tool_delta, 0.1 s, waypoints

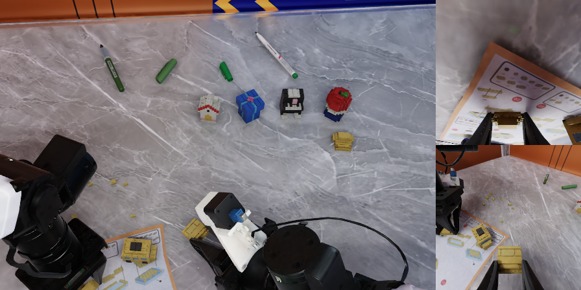R -4 617 252, -70 42 58, 64 0 77, 26. L -171 686 206, 18 97 -15, 64 0 77, 34. Camera 703, 2 84 54, 100 -2 0

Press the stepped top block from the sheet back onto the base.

R501500500499499500474 L501497502502499500494
